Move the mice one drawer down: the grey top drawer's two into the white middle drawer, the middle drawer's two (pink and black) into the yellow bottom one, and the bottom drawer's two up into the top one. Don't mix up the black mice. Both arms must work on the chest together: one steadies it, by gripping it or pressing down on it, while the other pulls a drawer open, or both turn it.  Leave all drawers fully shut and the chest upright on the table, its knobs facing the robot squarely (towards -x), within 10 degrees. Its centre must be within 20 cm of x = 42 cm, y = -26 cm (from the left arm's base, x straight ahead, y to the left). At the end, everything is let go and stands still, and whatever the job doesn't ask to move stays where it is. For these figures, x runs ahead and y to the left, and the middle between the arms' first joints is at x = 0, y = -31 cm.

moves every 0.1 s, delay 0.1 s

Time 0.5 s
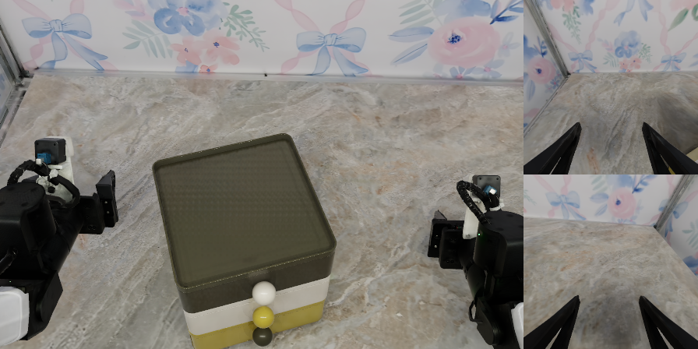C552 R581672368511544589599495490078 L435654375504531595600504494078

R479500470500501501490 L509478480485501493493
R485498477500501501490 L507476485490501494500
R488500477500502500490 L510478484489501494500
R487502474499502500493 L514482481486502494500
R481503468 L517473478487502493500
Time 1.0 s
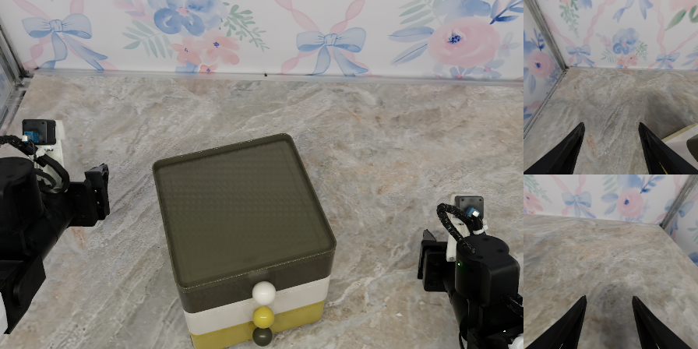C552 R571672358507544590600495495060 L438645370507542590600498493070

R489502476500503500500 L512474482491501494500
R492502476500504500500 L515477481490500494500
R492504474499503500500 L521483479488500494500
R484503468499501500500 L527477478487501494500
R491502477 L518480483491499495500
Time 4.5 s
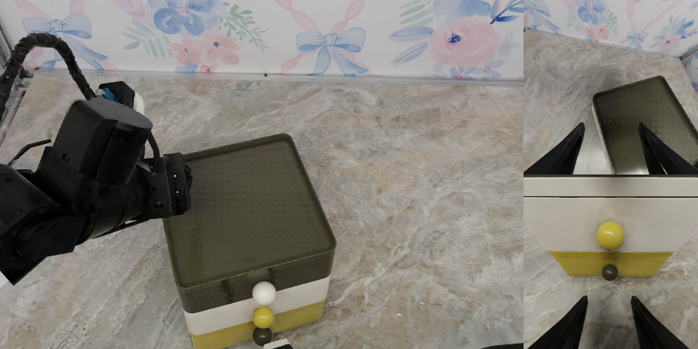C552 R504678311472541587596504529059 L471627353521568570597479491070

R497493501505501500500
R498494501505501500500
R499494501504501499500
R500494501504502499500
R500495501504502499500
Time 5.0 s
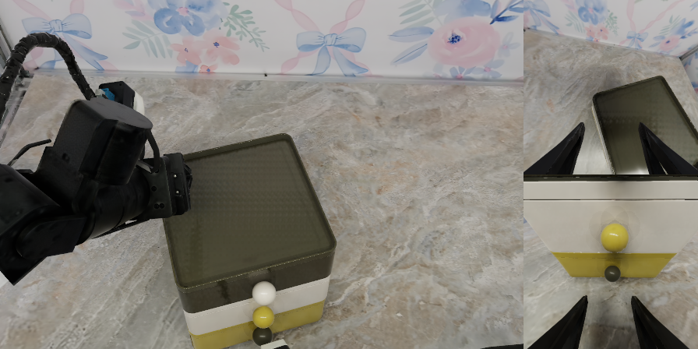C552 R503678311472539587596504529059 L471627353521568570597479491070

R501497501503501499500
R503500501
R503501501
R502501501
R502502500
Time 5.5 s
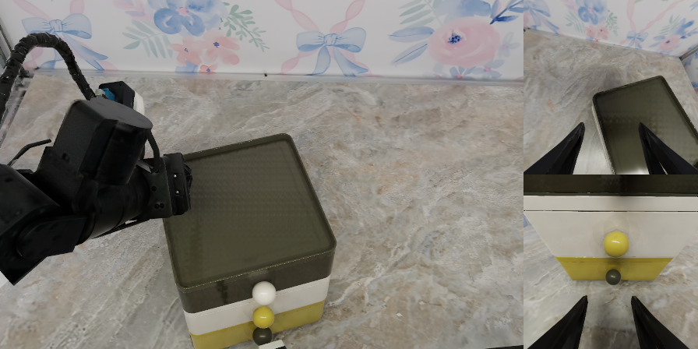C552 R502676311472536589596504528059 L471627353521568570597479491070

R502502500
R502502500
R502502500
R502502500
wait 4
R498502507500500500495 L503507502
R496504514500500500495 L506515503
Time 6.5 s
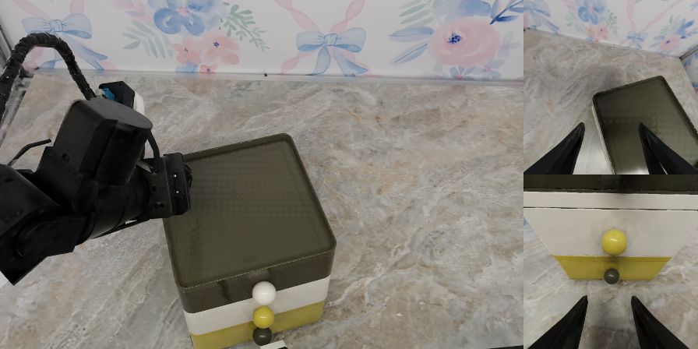C552 R503677311473537589596502528058 L471627353521568570597479491070

R494506519499500501494 L509523504
R491507522499500501494 L509531505
R488508520498498502500 L509529504
R485508519498497503500 L508526505
R486505513498497504500 L509519504
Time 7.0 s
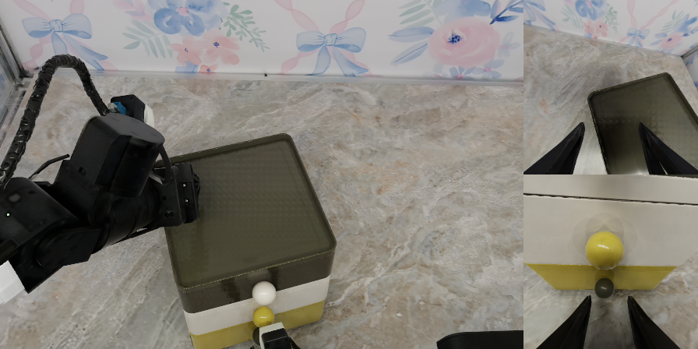C552 R504680319476536590597499526049 L473633354522568570597478490070

R486502508498497504500 L510513505
R488499502498497504500 L508509503
R490499501498497504500 L504508502
R492500500498498504495 L503507501
R493500500498498504495 L503507501
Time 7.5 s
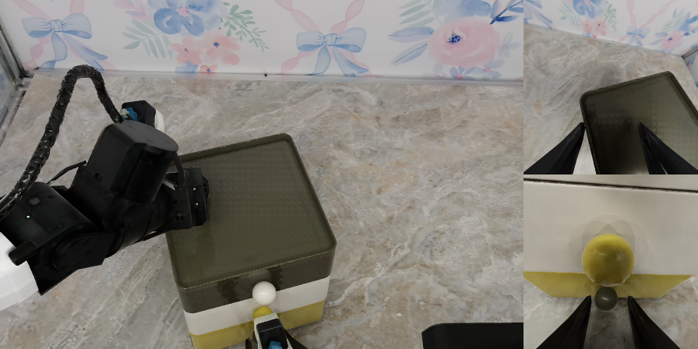C552 R502680322475536590596499527048 L475636355522567571597478491070

R494501501498499503494 L503507501
R495501501498499503494 L503507501
R495501501498499502494 L503506500
R496500500499499502494 L503506500
R497500500499499501494 L502505499
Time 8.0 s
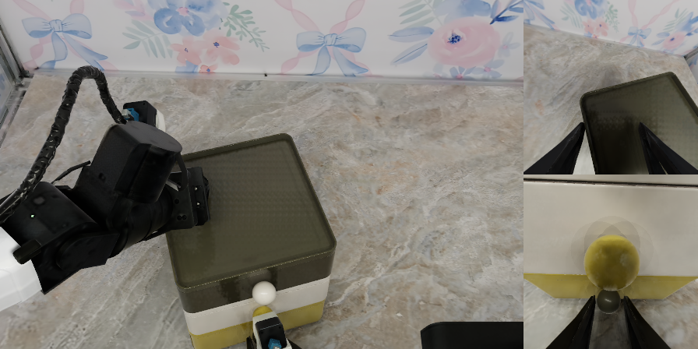C552 R501681322473537589596502528037 L475636356520567571598480492070

R498499500500500501494 L503505499
R499499500500500500494 L502503499
R499499500500500500494 L501502499
R499499499500500500494 L502502498
R499499499500500501495 L502502498
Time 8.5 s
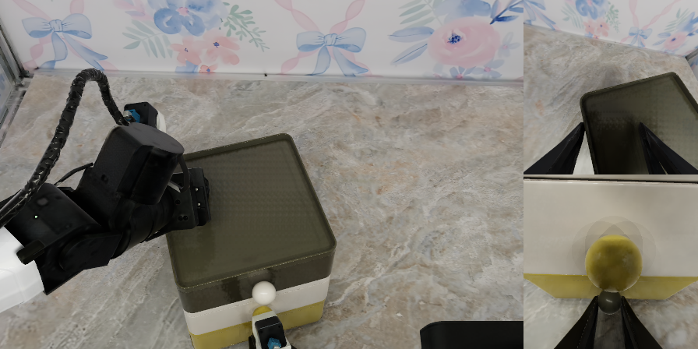C552 R501681322473537589596502529029 L475637356519567572598480492070

R499499499500500501495 L501502498
R499499503500500501507 L504502502
R499499505500501500500 L507502506
R499499511500502501500 L509501513499503500500
R499499516 L510499519499505499500
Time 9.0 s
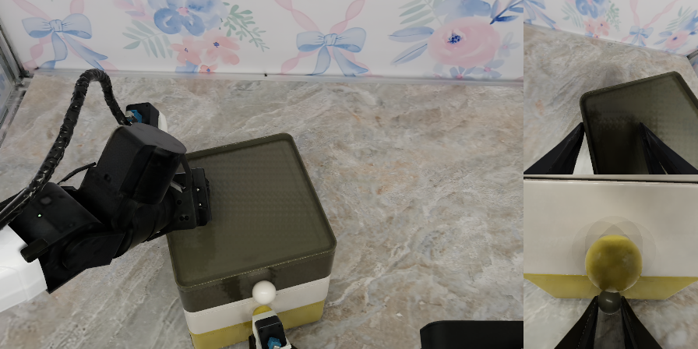C552 R501681323473537589596502528029 L476638357519568571598481493070

R499499522500503501500 L512495527500507499500
R498499526500504501500 L514495531500510499500
R498499529500504500500 L515495533500511500500
R497499529500504500500 L514495534501511500500
R497499529500503500500 L514495533501511501500
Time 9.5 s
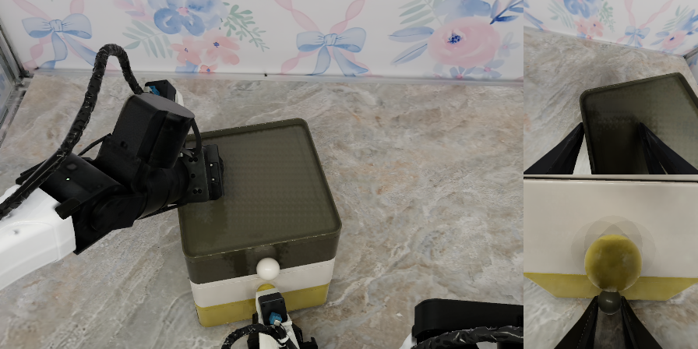C552 R502681332479537590598502522029 L480638368524568569597479488070

R497499528501503500500 L514495533501511501500
R497499528501503500500 L514495533501512501500
R496499528501503501500 L514495533501511501500
R496499529500502501500 L514495532501512501500
R496499529500502501500 L514495532501511502500
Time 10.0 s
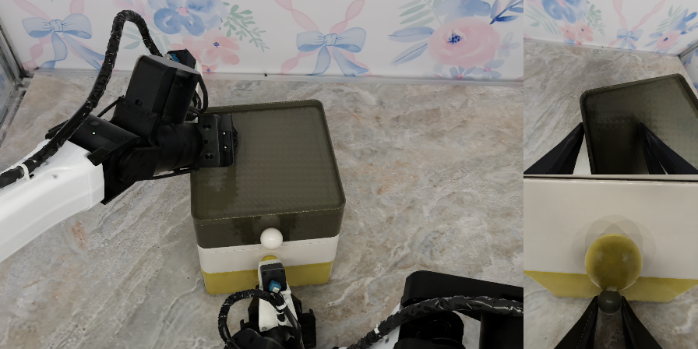C552 R503681343486536592599502514029 L485639381530568566595478480070

R496499529500502501500 L513495532501511502500
R495499529500502500500 L512495532501511502500
R495500528500502501500 L512495531501511501500
R494500528500502501500 L512495530501511501500
R494499519 L509495519501509501500
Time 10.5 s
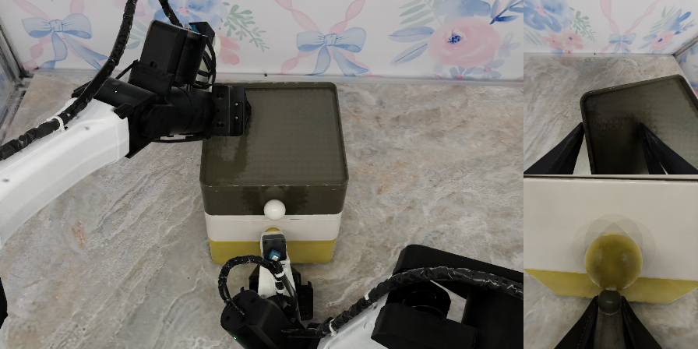C552 R504681354492535593600502507029 L490639394537568563593478471070

R495499517 L508495516500508502500
R495500516499499500500 L507496514500507502500
R494500516 L507496514500507501500
R494500514499499500500 L506496512501506501500
R494500509 L500496506500505501500
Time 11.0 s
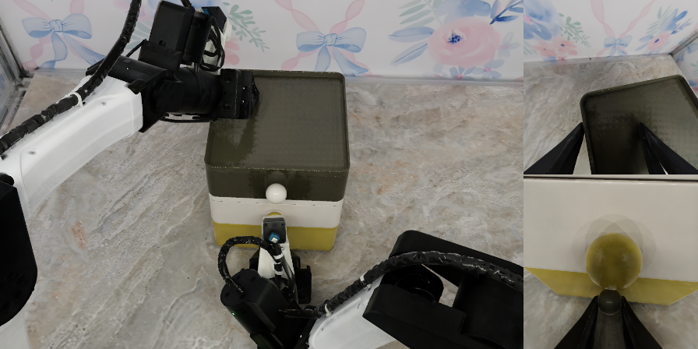C552 R505681360496535594600502504029 L492639402540568561591478465070

R494500505 L496496503500504501500
R494500504 L495496501500503501500
R494500504 L496499501
R494500503 L497502502
R494500504 L497505502
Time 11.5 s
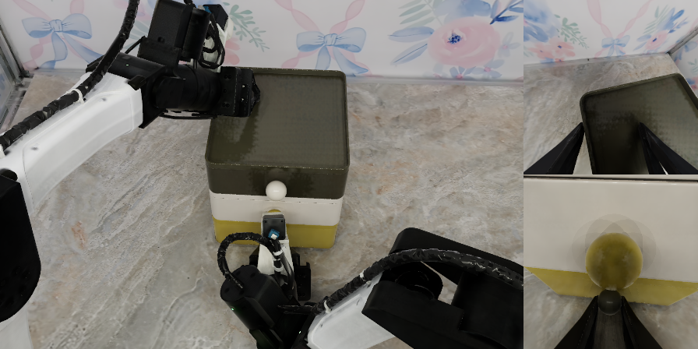C552 R505681361496535594600502503029 L493639402542568560590478463070

R494500503 L497508503
R494500502 L497510503
R495500501 L497510502
R496500499 L496510501
R496500499 L496509500498501502500
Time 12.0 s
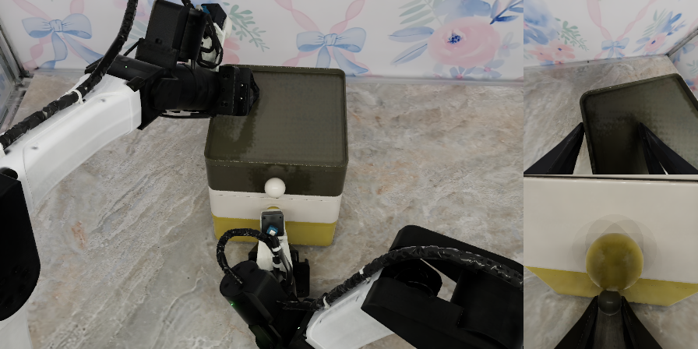C552 R505681363496536593600502504029 L492639403543566561590477462070

R496500498 L496510500498501502500
R496500498 L496510500498501502500
R497500498 L497510499497501502500
R497500499 L497509499497501503500
L498509499497501503500
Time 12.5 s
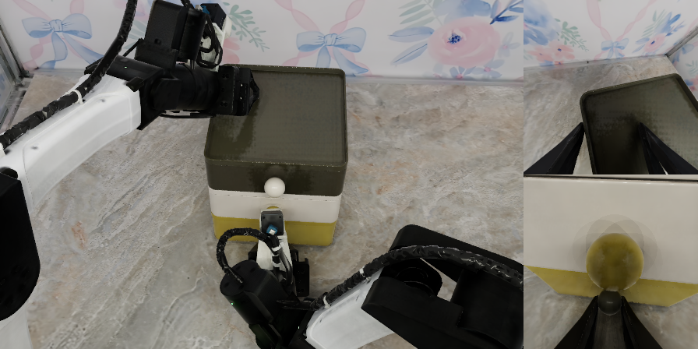C552 R505681363496536593600501504029 L492639404543566561589477461070

L498509499497501503500
L498509499498501503500
L498509498498500502500
L497508498498500502500
L497508498498500502500
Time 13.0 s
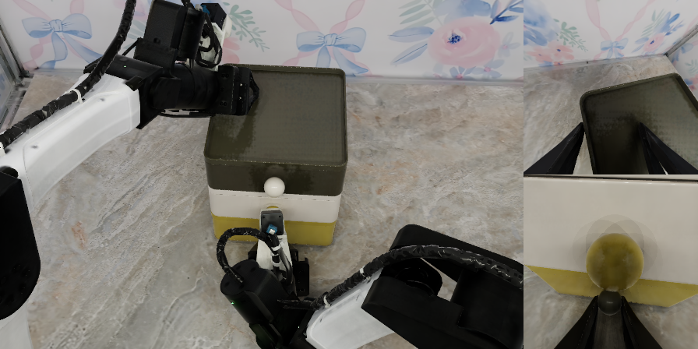C552 R504681363495536593600501504029 L492639404544566561589477460070

L498508498498500502500
L498508498498500502500
L498508498498500502500
L498508498498500502500
L498508498498500502500
L498508498498500502500
L498508498498500502500
R499500487500500501505 L498508498498500502500
R499500474 L498508498498500502500
R499500460 L498508498498500502500
R500500449 L498508498497499502500
R501500452 L497508498497498502500
R502500453 L497508498497498502500
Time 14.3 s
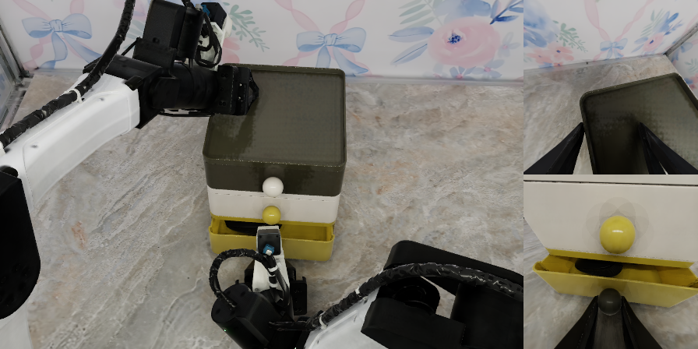C552 R503681354496534594600502504029 L492639404544566561589478459070

R502499452 L498508498497498501500
R503499456 L498508497497498501500
R504499453 L497508497497498501500
R504499452 L498508497497498501500
R505499457 L498508497497498501500
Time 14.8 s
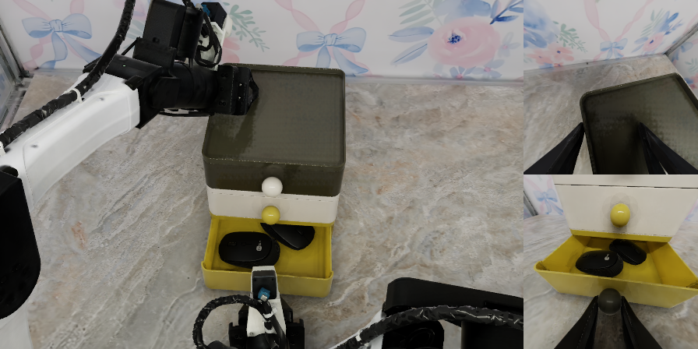C552 R501681338495534594600502504029 L492639404544565561589478459070

R506498464 L498508497497498501500
R506498470 L498508497497498501500
R506498475 L498508497496498501500
R507498480 L498508497496499501500
R507498483 L499507497497499501500
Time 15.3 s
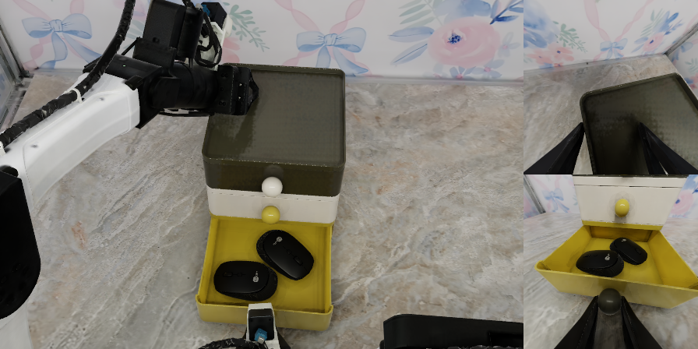C552 R500681326494535594600502505029 L492639404544566561589478459070

R507498484 L499507497497498500500
R507498489 L498507498497498501500
R507498494 L498507497497498501500
R508498495503501500522 L498507497497498501500
R508498495504501500522 L498507498497498501500
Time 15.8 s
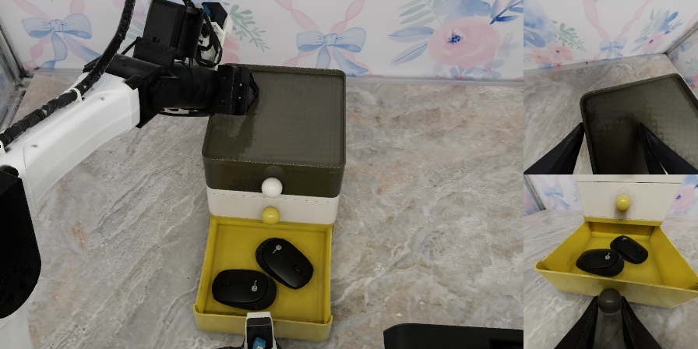C552 R499681322494539592600503506033 L492639404545566561588478459070

R510495497506502498513 L498507498497498501500
R515491506508504496500 L498507498497498501500
R515490508509504495500 L498507498497498501500
R513489508509503495500 L498507498497498501500
R511487501509503496500 L498497498497498501500
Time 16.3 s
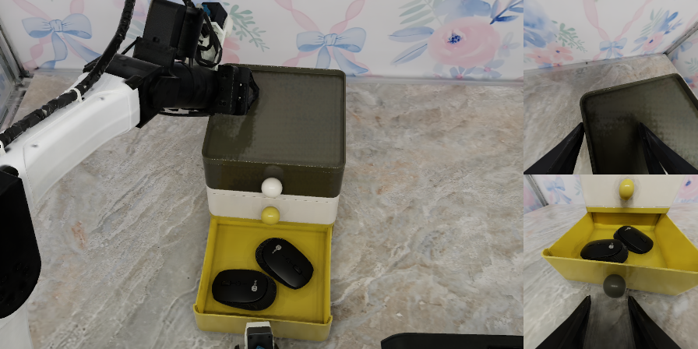C552 R499683319491542590600507507050 L492639404545566561588478459070

R509486495508502497500 L498490498497498501500
R507486492506502498500 L498484498498498500500
R503487490505501500500 L498480497
R502488492505501500500 L498476497
R503490494505501499500 L498474498
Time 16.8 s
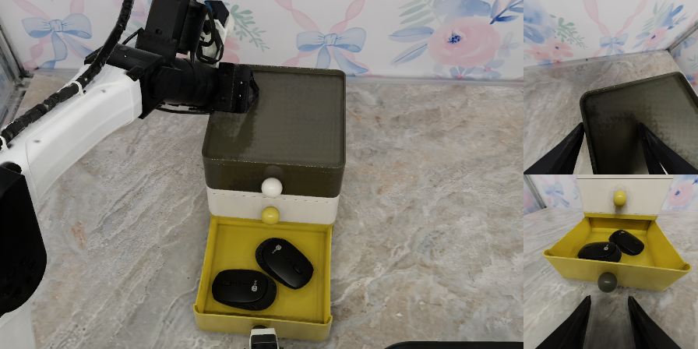C552 R501681317494539592600504505050 L492639404543570557589478459070

R502491495505500499500 L499471500503497498500
R502491496504500499500 L499468501504497497500
R501491496504500499500 L500465502505497497500
R500491496504500499500 L500462503506497496500
R499491496504499500500 L501461505508497496500
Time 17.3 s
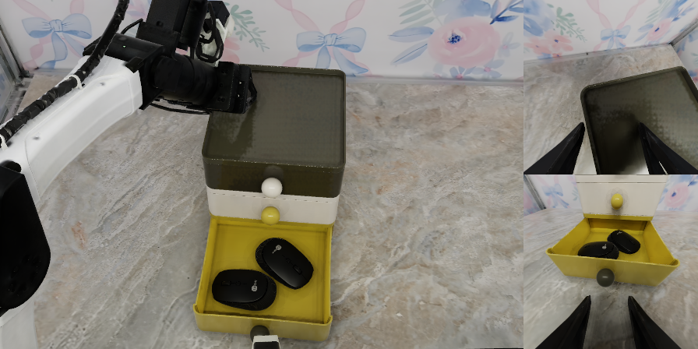C552 R502680314495539592600504504050 L491639402541574553589479460070

R500493498504499499500 L502461506509497495500
R501494500504499499500 L502461507510497495500
R501494501504500499500 L503461508510497494500
R500494501504500499500 L503461508511497494500
R500494501504499499500 L503461508511497494500
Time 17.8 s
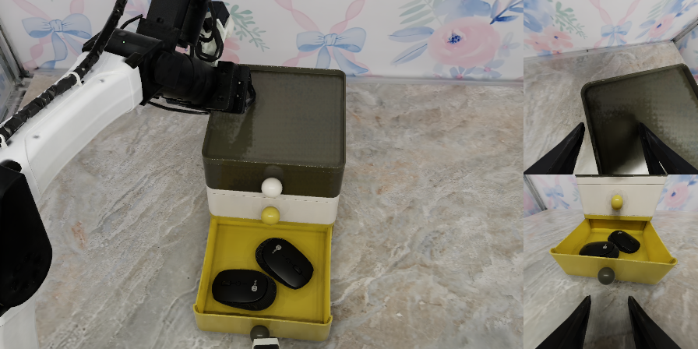C552 R502679313495538592600504504050 L491639401540576552590479461070

R499494501504499499500 L503463508511497494500
R499496500503499499500 L503464507510498494500
R499497500 L502469505509498495500
L500474503507499496500
L500482501504499497500
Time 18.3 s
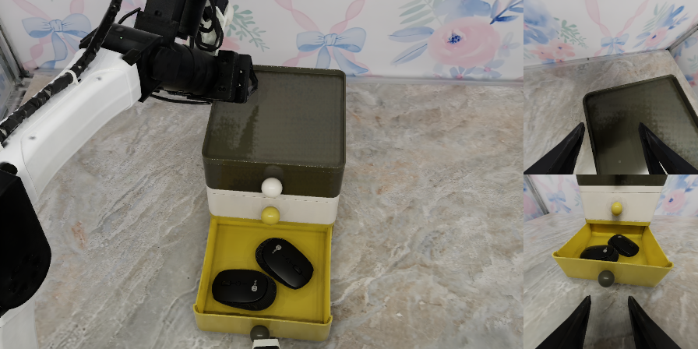C552 R502678314495535593600504504050 L492633403542571557590479461070

L500492500
hold
L499507499
L499507499
L499506499
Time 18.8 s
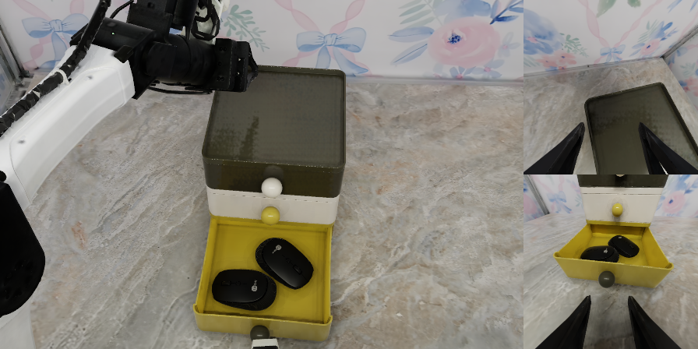C552 R502678314495535594600503505050 L492628404543567560589478461070

L499506499
L499506499
L499506499
L499506499
L499506499
L499506499
R507493500497497498536 L494504485499506504506
R514485500494494495537 L489502471498511506506
R517480499492493495519 L488498464499514507500
R517475502489492496500 L487489459501517507500
R518478505487491495500 L485488457502518507500
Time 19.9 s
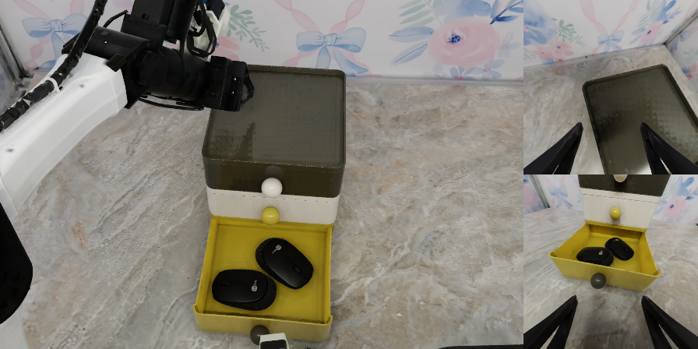C552 R506673313492538592599497510087 L489631396543572554587481455075

R521485506487490493500 L486494459501518507500
R523488509486489492500 L487501458500519508500
R523490510485487491500 L488506457500521508500
R520493510486488492500 L489507460499519507500
R521495511486486492500 L490508459499520507500
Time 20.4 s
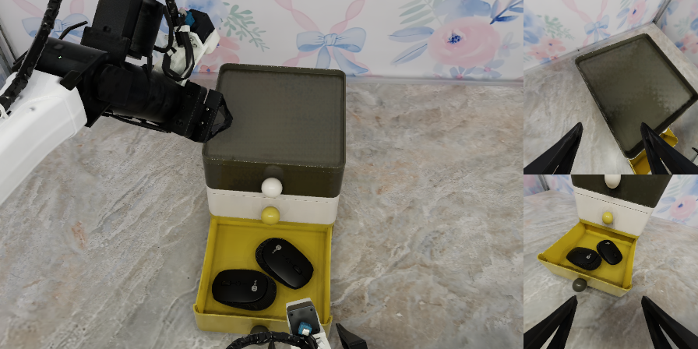C552 R516665318488552585597489520087 L483630381547576546578490438075

R522497511485483492500 L491509458500522508500
R519500508487485493500 L494510463500519506500
R519499508486483494500 L495513462500520507500
R522502508485480492500 L497516461500522507500
R519505504487483494500 L498513470500518506500
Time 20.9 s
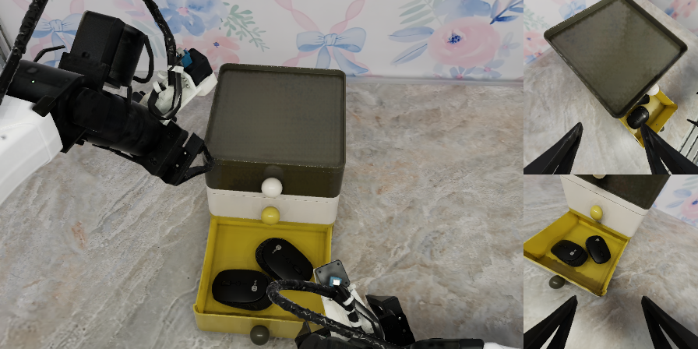C552 R527662324484565574593484533087 L479634367548580536564497423075

R521505503487481494500 L501516470500520506500
R521507501486477493500 L504519469500522507500
R518508501488482495500 L505516473500519505500
R519506500488480496500 L508518473500520505500
R518508498487476496500 L511519473501522505500
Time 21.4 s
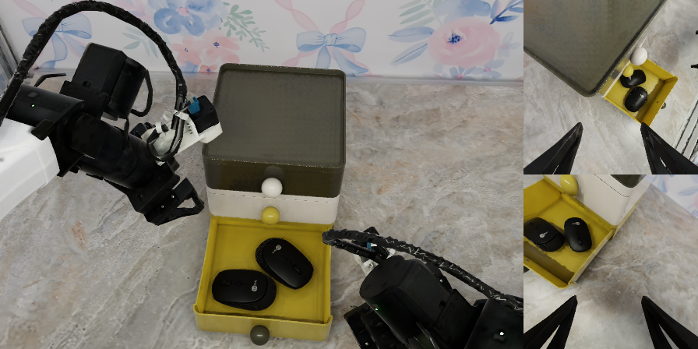C552 R541662330484577562586481547087 L477642357545585526547502412075

R516506500489481498500 L510516477500518504500
R515503500490478499500 L511518479501519505500
R514501500490475499500 L513521480501520506500
R512497503492479501500 L511520483501518505500
R499493501496482503500 L513524485501519506500
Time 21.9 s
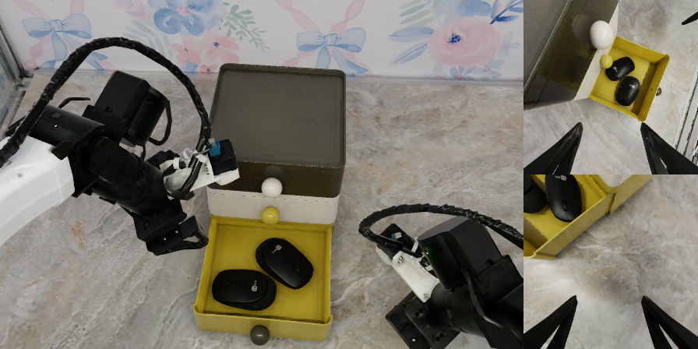C552 R555667332485588544577482561087 L480650348544589516526504404075

R485492497500484506500 L515529488502521507500
R484492498501489507500 L518535488501523508500
R486491501502494507500 L517536489501522508500
R487491502503496507500 L514530492501518507500
R488490503503497508500 L509519496502512505500
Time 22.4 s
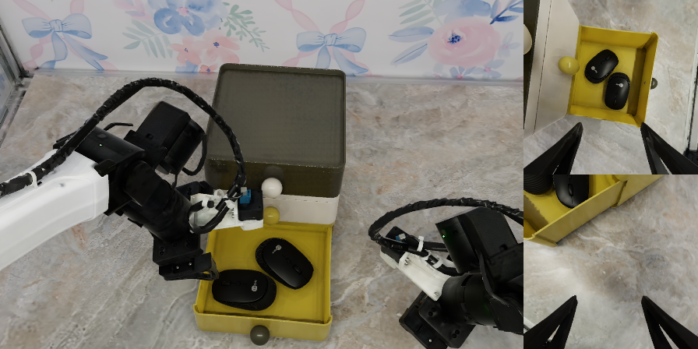C552 R556667331482591538569484571087 L485660343539592507501507400075

R489490504503497507500 L508516497501511504500
R491491505503498506500 L506516497500510503500
R494493505503499504500 L507518496499509504500
R497496504502500502500 L506517495499509503500
R500499502 L506515494499508503500
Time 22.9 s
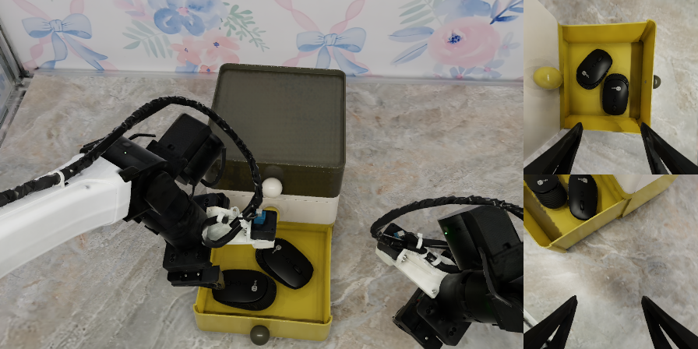C552 R553665331475589539567487573087 L488665342535593505489509401075

L505514495499507503500
L505515495498507503500
L504515494498507503500
L503513495498506502500
L502509495498504502500
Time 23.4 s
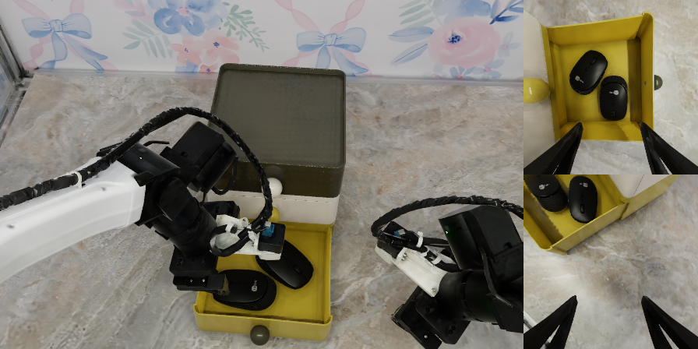C552 R552665331474588540567487573087 L490668341534594503482510402075

L501508496498503501500
L500507496498503501500
L500507496497502501500
L500507495497502502500
L500506495497502501500
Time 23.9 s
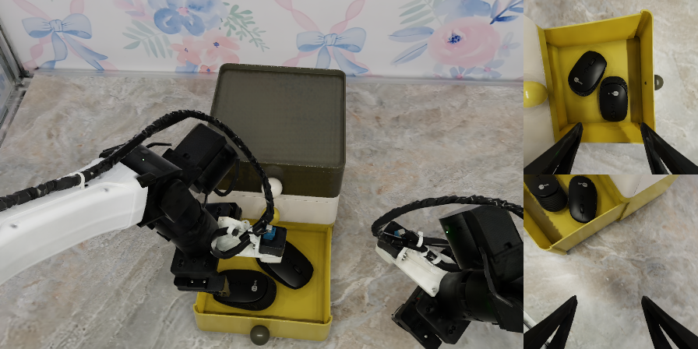C552 R552665331474588540568487573087 L490669341533594503481510402075

L500504496
L500502496
L500501497
L500501497
L500500497
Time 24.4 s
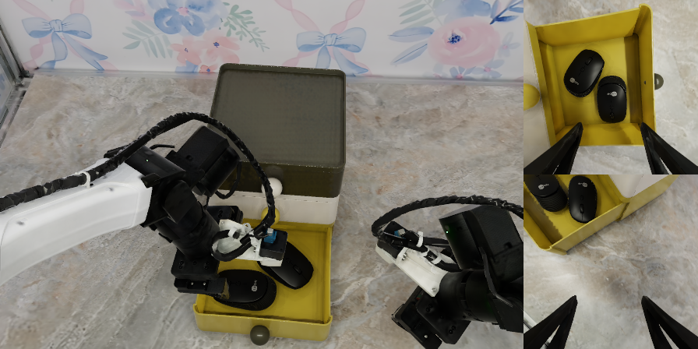C552 R552665331474588540568487573087 L490670341532595502479509403075

L501500498
hold
hold
hold
hold
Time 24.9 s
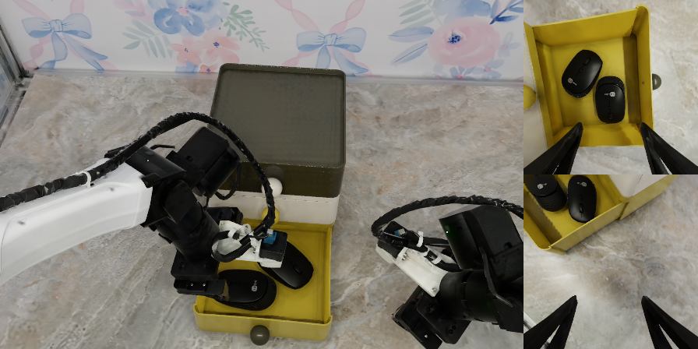C552 R553665332475588540568487572087 L490670340532595501479508403075

L500505499499498504500
L501511499497496509500
L503519501498496508500
L504523507500495506500
L506522512503495503500
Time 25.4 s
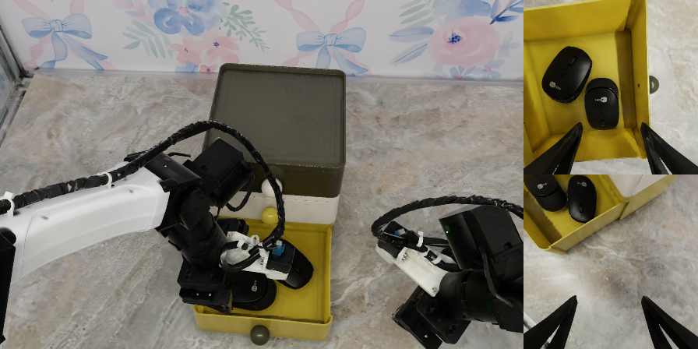C552 R553665332475588540568487572087 L491675337527596495478501403075

L507524513504496501500
L507524511504497501500
L507521512504497501500
L505517510504497501500
L503515508503497501500
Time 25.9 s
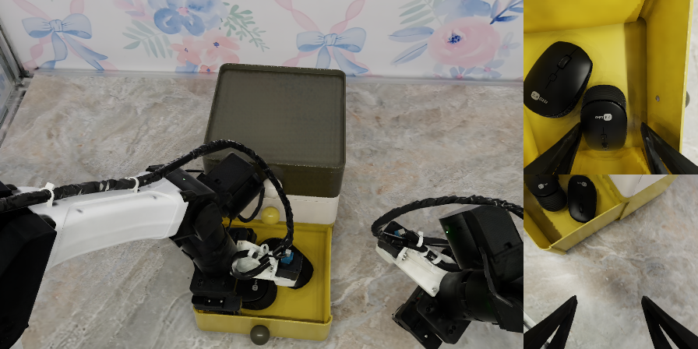C552 R553665332475588540568487572087 L493684339526597496479501402075

L501506508504497501500
L501501509504497500500
L500500508503498501495
L499501507503498501495
L499501507503498501490
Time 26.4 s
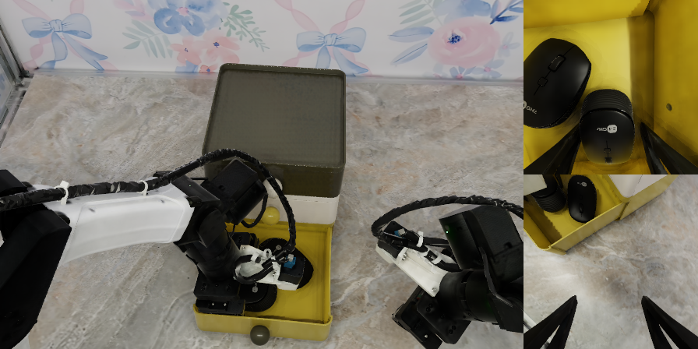C552 R553665332475588540568487572087 L494686339526597496479502402072

L499500507503498501490
L499501505502498501490
L499501504502498501490
L499500502501498501490
L499500502501499501490
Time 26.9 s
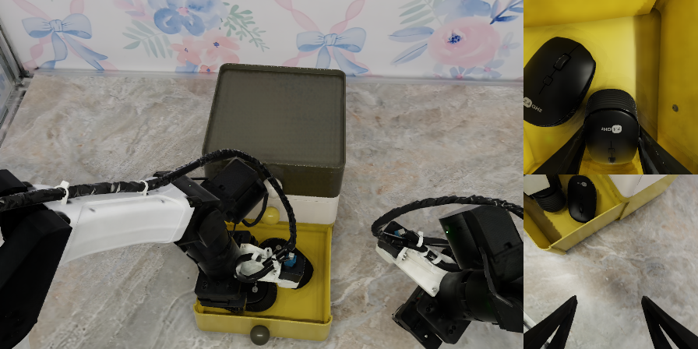C552 R553665332475588540568487572087 L494686340526597499481504402058

L499500502501499501495
L499500501501500501495
L499493500501500501495
L499486497500500500505
L499473494
L500460492
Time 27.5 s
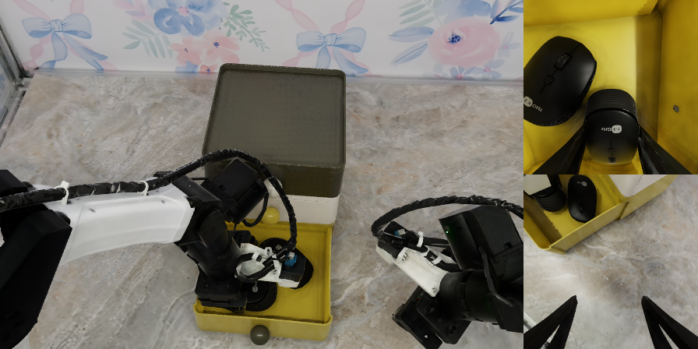C552 R553665331475588540568487572087 L494686340525597499481504402058

L501447490
L503439490502501497500
L502452491501501497500
L500470491
L499485492
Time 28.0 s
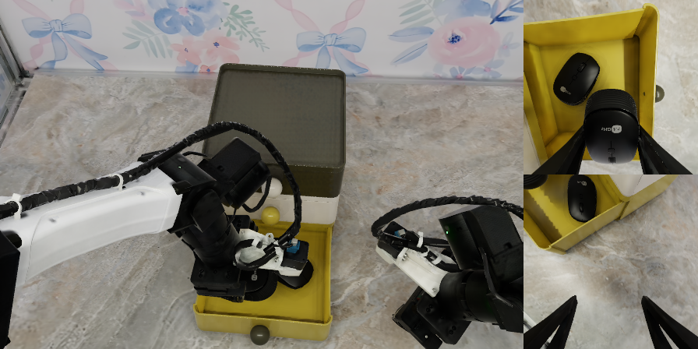C552 R553665331475588540568487572087 L494672338524597501481506402058

L500488494
L502488497
L503487498
L504488499501501497500
L504489500501501496500
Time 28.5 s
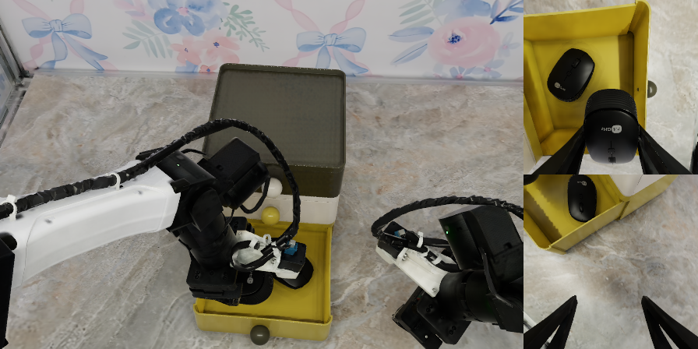C552 R553665331475588540568487572087 L493672337522598499482503402058

L504492499501500497500
L503496499
L502499499
hold
hold
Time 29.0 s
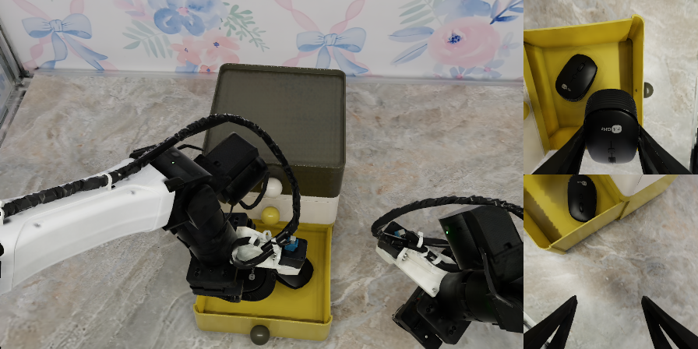C552 R553665331475588540568487572087 L493669337524597500481505402058

hold
hold
R486498502 L486497505500496500500
R473497505 L472494510499492499500
R462494508 L461491512499489499500
R457487515503502503500 L452496513499487500500
